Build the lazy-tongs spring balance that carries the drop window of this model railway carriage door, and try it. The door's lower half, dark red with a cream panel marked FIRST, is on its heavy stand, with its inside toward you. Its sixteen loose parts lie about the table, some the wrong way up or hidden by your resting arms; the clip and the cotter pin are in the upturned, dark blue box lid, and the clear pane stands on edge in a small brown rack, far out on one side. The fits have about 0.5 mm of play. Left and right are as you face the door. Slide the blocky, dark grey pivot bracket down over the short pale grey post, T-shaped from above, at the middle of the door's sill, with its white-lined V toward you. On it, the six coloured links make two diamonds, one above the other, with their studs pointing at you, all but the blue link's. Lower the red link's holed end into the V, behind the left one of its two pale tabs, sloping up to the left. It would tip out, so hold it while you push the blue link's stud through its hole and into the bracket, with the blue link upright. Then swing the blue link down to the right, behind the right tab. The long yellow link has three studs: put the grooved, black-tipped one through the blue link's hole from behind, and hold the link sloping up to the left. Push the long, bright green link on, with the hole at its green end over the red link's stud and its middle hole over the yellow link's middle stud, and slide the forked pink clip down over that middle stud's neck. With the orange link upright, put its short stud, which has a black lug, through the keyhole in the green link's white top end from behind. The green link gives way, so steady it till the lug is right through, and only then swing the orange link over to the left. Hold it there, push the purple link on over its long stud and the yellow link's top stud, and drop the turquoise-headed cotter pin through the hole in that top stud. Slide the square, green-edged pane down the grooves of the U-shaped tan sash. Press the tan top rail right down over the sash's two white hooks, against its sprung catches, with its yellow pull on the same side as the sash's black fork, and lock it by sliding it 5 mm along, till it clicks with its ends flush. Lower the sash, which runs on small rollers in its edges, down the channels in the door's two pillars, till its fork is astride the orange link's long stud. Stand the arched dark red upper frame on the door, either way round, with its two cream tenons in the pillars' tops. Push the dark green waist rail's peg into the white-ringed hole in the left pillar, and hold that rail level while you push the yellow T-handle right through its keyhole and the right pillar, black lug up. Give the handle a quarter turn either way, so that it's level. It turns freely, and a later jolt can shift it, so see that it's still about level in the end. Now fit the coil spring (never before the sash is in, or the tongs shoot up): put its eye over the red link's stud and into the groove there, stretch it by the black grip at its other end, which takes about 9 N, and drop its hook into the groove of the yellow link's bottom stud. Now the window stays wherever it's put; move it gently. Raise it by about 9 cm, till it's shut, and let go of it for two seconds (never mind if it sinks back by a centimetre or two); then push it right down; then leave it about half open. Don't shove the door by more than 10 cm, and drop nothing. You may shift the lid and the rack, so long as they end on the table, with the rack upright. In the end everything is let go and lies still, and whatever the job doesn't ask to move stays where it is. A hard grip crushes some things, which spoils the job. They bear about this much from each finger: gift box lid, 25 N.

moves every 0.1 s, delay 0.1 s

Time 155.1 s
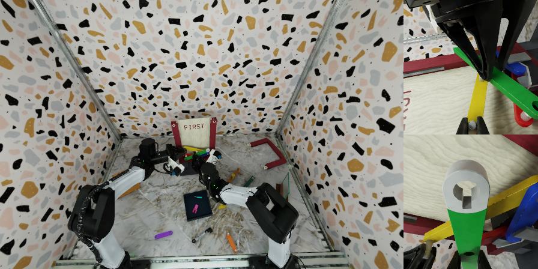C546 R487674375458515590541591504016 L476666375586522545477597497008

R500499502
R500500502
R500500502
R500500502
hold
R500501502
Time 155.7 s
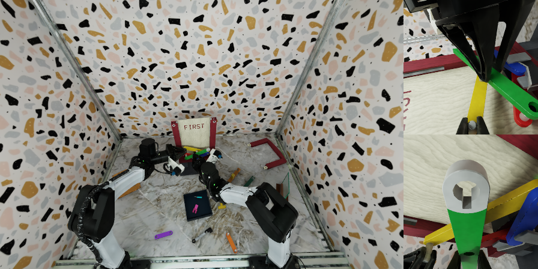C546 R488674376459515590541591504016 L476666375586522546477597497008

R499501502
R499501503
R500500503
R500500503500500499490
R500500504
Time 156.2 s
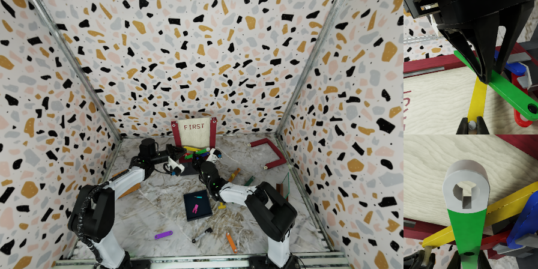C546 R488674376459515590541591504016 L476666375586522546477597497008

R499500504
R499501503
hold
hold
hold
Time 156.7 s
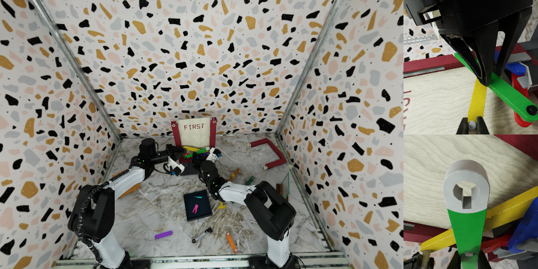C546 R487674378459515590541591503016 L476666375586522546477597497008

hold
R500500501
hold
R500500502
R500500502
R500500503500499500490
R500500503
R500499503
R500499503
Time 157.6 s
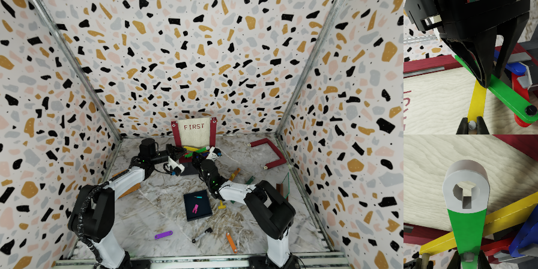C546 R487674379458515590541591504016 L476666375586522546477597497008

R500499503
R501499503501501500490
R501499503
R501499503
R501498503
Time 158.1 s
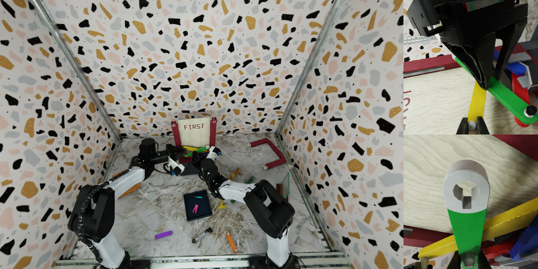C546 R487674380458515590541591504016 L476666375586522546477597497008

R502498503
R502498502
R502498502
R502498502
R502498502
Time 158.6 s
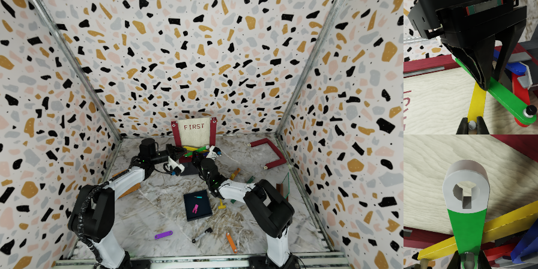C546 R487674380458515589541591504016 L476666375586522546477597497008

R502498502
R502498502
R502499501
R502498501
R501499501
R501499501
R501499501
R501499501
R502499501
R501499501
R501499501
R501499501
R501499501
R501499501
R501499501
R501499501
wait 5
R501499500500501501514
R501499500500501501510
R501499500500501501507
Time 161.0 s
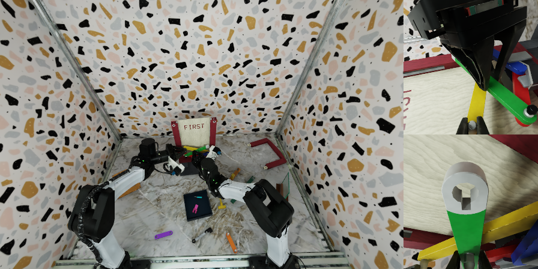C546 R487674381459514590541591504022 L476666375586522546477597497008

hold
hold
hold
hold
hold
hold
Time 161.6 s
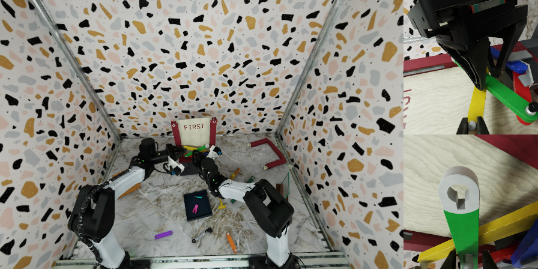C546 R488674381459514590540591504026 L476666375586522546477597497008

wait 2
R499500495
R499500491
R502499482
R506498474
R512504461495498496500
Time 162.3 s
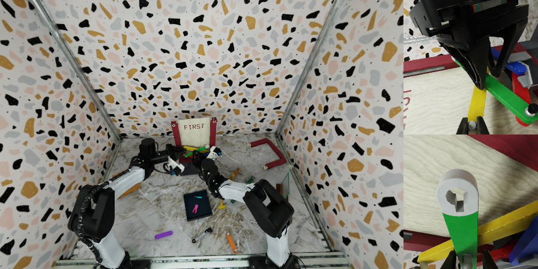C546 R489674380460514591540592503026 L476666375586522545477597496008

R514510452491496492500
R514526440480493484500
R513541432470490477500
R511550426461488470506
R511559420455487466506
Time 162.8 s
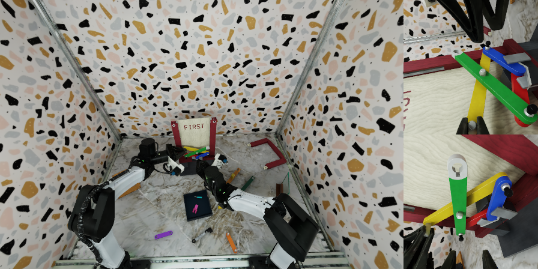C546 R494675363460530587549587493027 L476666375586522545477597496008

R509561419453487463500
R509557418453487462500
R509552420454489461500
R510552422454491459500
R508554426456492458500
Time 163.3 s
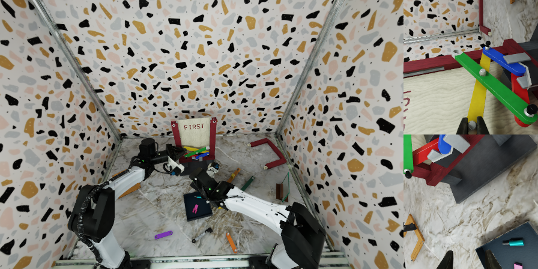C546 R491685342470575559578555470031 L476666375586522545477597496008

R509550429458493458500
R508538442467495466500
R506528454474496474500
R514517464481498482500
R517510471486499487500
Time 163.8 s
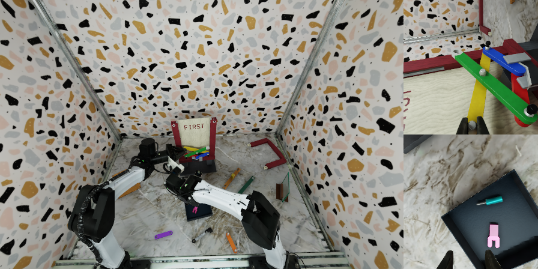C546 R483698329496595530592515465031 L476666375586522545477597496008

R520507474489499490500
R517506477490499492500
R514505478491499493500
R513505479491499493500
R512505482492499494500
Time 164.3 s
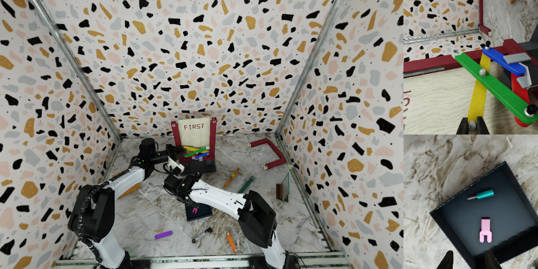C546 R485699326501597525593508464031 L476666375586522545477597496008

R510504486494499495500
R508503492496499496500
R506502495498500497500
R504501498
R502501499
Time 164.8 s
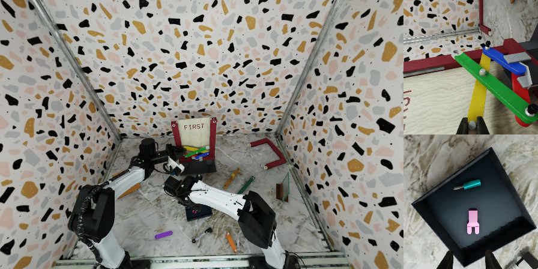C546 R487700322505598520593502464031 L476666375586522545477597496008

hold
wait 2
R500507504501500501500
R500512506
R500523508
R499528511502500503500
